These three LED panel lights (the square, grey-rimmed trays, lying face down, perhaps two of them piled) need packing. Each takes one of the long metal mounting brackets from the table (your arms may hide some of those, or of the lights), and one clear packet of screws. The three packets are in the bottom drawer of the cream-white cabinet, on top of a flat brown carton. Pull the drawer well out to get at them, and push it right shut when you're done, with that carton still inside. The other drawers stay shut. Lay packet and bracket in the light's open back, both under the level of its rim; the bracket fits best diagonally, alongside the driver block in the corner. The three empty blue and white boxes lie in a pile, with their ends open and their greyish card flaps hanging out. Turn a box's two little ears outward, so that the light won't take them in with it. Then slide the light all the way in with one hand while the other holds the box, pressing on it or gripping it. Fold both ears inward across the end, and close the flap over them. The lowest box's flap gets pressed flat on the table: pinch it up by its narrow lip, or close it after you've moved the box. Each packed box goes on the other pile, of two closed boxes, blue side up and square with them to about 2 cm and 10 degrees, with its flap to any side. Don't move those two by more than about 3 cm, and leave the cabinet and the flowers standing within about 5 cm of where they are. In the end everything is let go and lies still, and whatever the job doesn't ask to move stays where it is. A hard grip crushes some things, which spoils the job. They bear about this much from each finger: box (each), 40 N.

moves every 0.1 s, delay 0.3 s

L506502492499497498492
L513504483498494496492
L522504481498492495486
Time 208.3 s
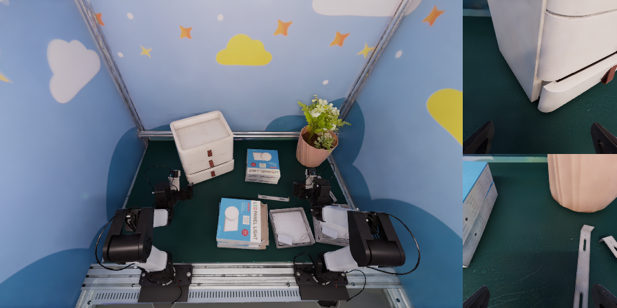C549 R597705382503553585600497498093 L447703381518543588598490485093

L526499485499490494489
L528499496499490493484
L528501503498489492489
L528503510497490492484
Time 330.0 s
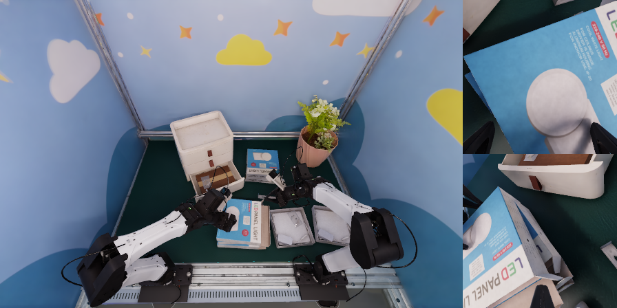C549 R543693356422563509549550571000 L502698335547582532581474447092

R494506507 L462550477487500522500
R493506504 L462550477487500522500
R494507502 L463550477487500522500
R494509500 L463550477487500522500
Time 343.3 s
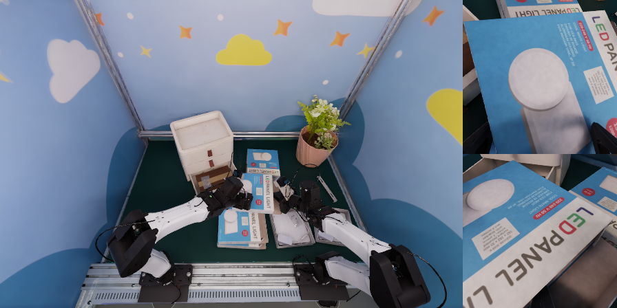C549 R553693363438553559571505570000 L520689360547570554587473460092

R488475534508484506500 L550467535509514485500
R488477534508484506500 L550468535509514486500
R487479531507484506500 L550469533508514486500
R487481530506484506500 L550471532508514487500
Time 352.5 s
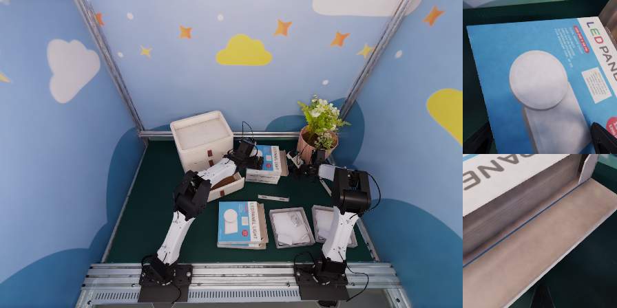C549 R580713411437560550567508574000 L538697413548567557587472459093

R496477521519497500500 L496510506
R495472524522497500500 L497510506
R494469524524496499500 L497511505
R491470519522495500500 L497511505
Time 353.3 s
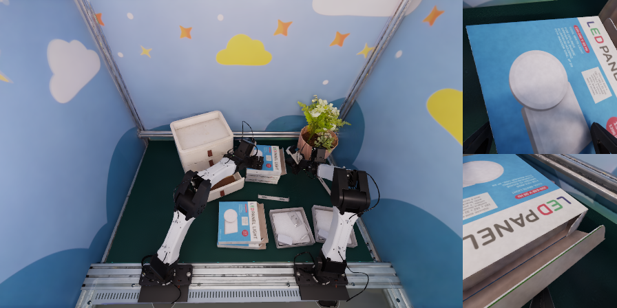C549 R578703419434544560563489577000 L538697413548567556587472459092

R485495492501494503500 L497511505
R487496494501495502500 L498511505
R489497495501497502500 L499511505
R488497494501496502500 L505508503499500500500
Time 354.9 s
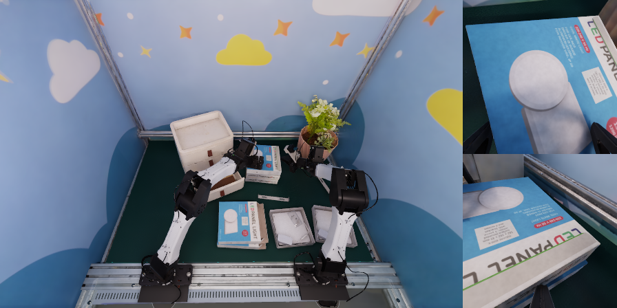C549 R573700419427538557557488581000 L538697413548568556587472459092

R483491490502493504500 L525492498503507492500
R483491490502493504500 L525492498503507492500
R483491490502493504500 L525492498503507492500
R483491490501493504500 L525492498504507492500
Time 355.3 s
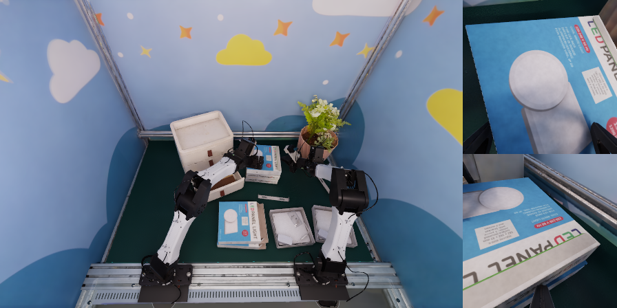C549 R573700419427538557557487581000 L538697413548568556587472459093

R483491490501493504500 L525492498504507492500
R483491490501493504500 L525492498504507492500
R483491489501493504500 L525492498504507492500
R488493492501494503500 L516497499502505495500
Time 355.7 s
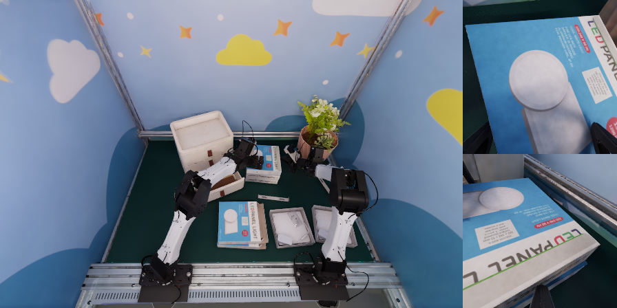C549 R573700419427537557557487581000 L538697413548568555587472459093

R492495495501496502500 L508503499501503497500
R497497497500498501500 L499508500500501500500
R501498500500500501500 L491514500499499502500
R508497498 L489509508503496503500
R515496497 L489503515507492504500
R515492494 L492499513506493504500
R514489491 L492496511505494504500
R514480484 L491484508504494504500
R514471475501502498500 L491471505503494504500
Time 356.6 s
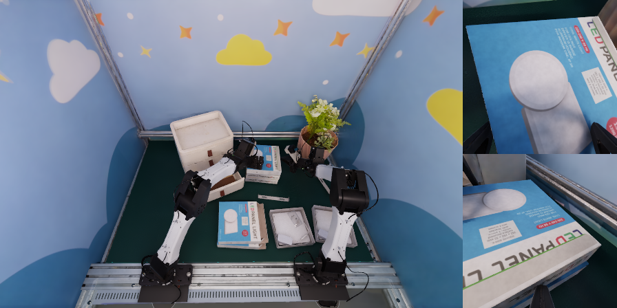C549 R573699417425536555555489583000 L538697413548567556587473458093

R510463470501503497514 L492463500504494503500
R508461469501504497506 L495456495505495500500
R500468472497508496500 L496453484507496497500
R495477476493512495500 L494449473507496496500
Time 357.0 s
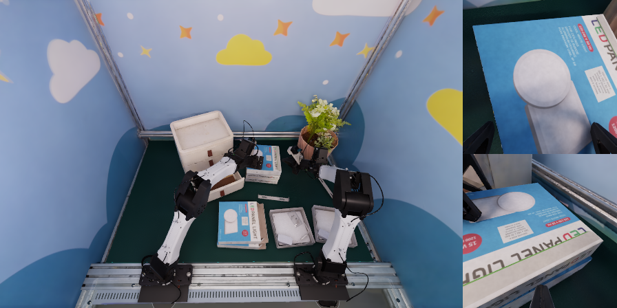C549 R574691410424536555555489583007 L535697412542571556589478461093

R490482480491515495506 L490448467508497495495
R484484482489516495506 L489447469510497494495
R482488484489517495508 L484446475512496493494
R483491487489519494505 L481445482514495492494
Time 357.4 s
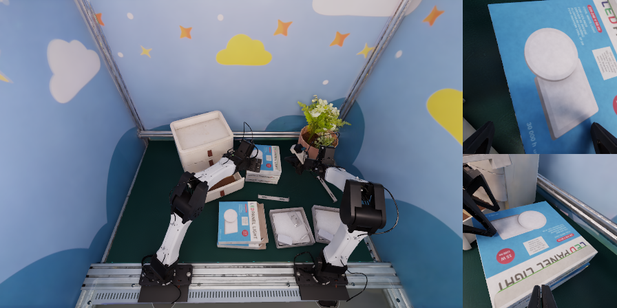C549 R569681402428538557558489581006 L530697401537576554591483463089

R481496489490519494506 L481439487516494490494
R480499491490519494500 L482435491518494488494
R479502494491519495506 L483434492519494488494
R479504497492519495500 L482436492519495488494
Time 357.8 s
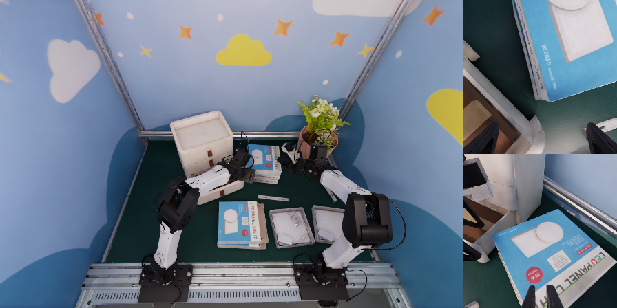C549 R559676397433544559563492577013 L520699389530581551593488465082

R480503499494519495506 L482439493518495488494
R480499500495519495500 L481442493518495489494
R479496503496519495505 L481444492518495489494
R478492505497518496500 L480446492518494490494
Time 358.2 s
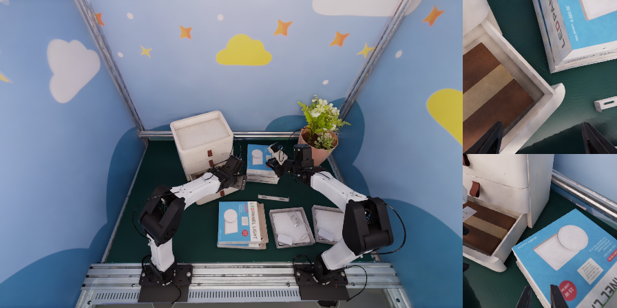C549 R545678393439552559568497573020 L510696379526580554594491467074

R477493507497518496506 L479447492518494490494
R478500506496518495505 L478448492517494490494
R478504505494518494506 L476452490516494491494
R478504504494518494500 L474454489516494491494
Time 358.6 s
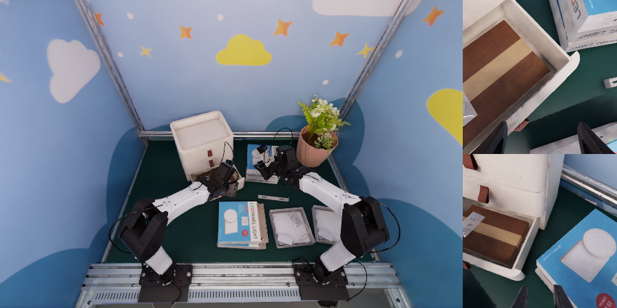C549 R531676390444556561573499568026 L501693370523579557595495469065

R479501505495518494505 L473458489515494492494
R479501504496518494500 L473461488515494492494
R479503504496518494505 L474465488515494493494
R478505504496518494500 L474468487514494493494
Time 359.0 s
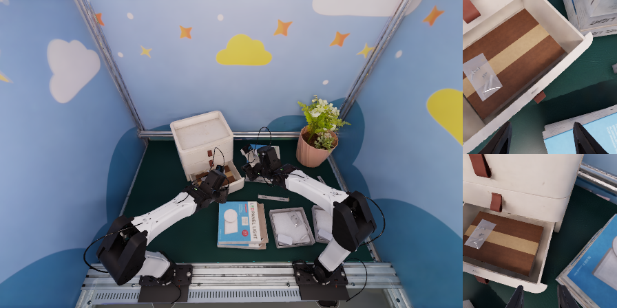C549 R517678387450563560577501563033 L490691361520578560596497471057

R478508504496517494506 L474473488514494493494
R479510504496517494505 L474476489514494493494
R479513505497516495506 L474481489514494493494
R479515505497516495500 L476484490514495493494
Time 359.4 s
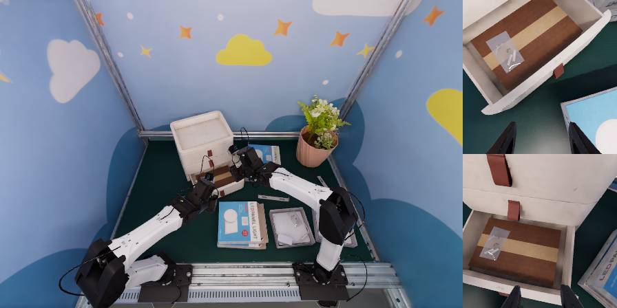C549 R503679385456568559582503557039 L480691352516577562596501473048

R480518506498515494505 L478487491514495494494
R481520507499515494500 L479489492514495494494
R484523507499515494505 L479491492514495494494
R486525506499515494500 L479492493514495493494
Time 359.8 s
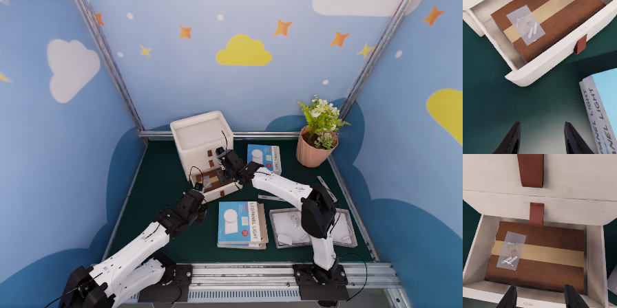C549 R490684383462573557586505551045 L469696343512577563597504476040

R497517508501514494500 L488485501514496493494
R500516508501513494500 L498477509514497492494
R501514509501513495500 L506472514513498492494
R498513511502512495500 L508471516514497491494
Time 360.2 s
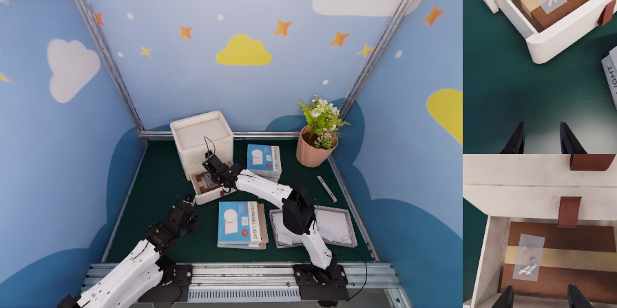C549 R480692381467576556589505546050 L460702336509576565598507479031

R502511509502510495500 L508470516514497490494
R504511507502509494507 L508470517515497490494
R506508508503509494507 L508471516514497490494
R504506510504509495500 L508476515511498492494
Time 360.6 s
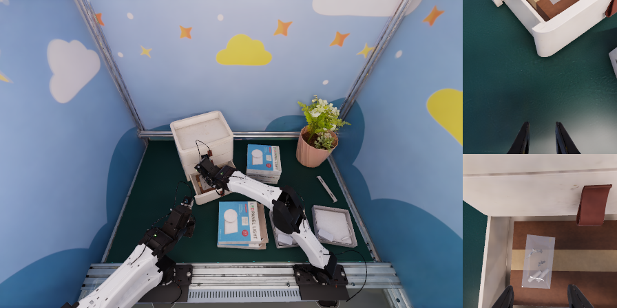C549 R476697381471578555591505541050 L460702335508576564597508479023

R505507509504508495500 L507482512508499494494
R506507509504508495500 L506485509506499495494
R507507510504508495500 L504488506505500497495
R506506510504508495500 L503492504503500498495
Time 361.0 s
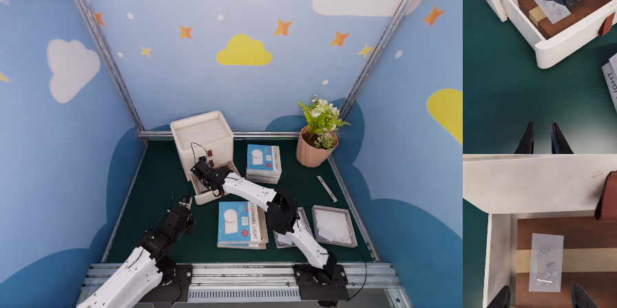C549 R473700380473580554592505538056 L461698338511570570598504481015

R506505510504507495500 L501497501501500499495
R508504510504507495500 L500499500500500500495
R511502510505506494500 L500501499499500501495
R512501510505506495500
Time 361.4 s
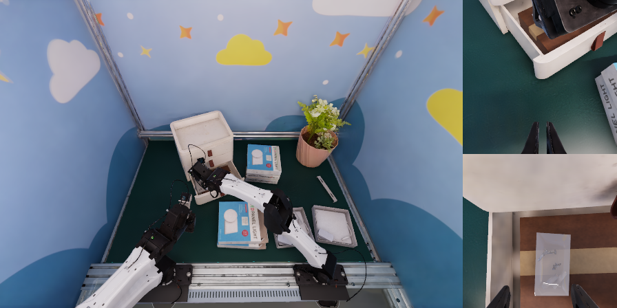C549 R471702380474580554593505537056 L462695340512567574598502482004

R512500511505506495500 L499502499
R512499511505506495500 L499503499
R512499511505506495500 L499503498499501501507
R510500510505505496500 L499503498
